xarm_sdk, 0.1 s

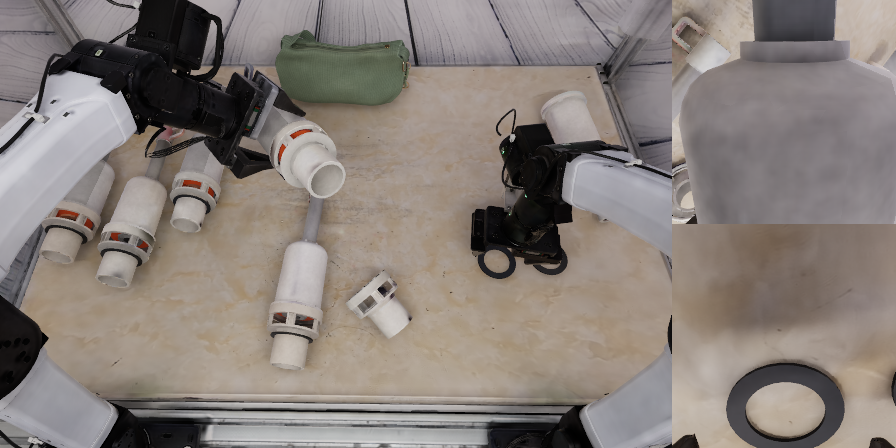R 300 -264 35, -1 0 -100, -17 -98 1, 79. L 390 87 224, 25 -67 -70, 58 -48 66, 72. Camera 5 1 695, 47 2 -88, 1 -100 -1
right.set_servo_cartesian([299.6, -263.8, 35.5, 179.7, 0.7, -10.0])
right.set_gripper_position(780)
left.set_servo_cartesian([389.9, 87.0, 224.3, 136.5, 15.5, 36.2])
left.set_gripper_position(712)

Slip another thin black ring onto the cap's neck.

right.set_servo_cartesian([300.2, -264.3, 15.9, 180.5, -0.5, -10.6])
right.set_gripper_position(775)
left.set_servo_cartesian([389.8, 86.9, 224.3, 136.5, 15.5, 36.2])
left.set_gripper_position(538)
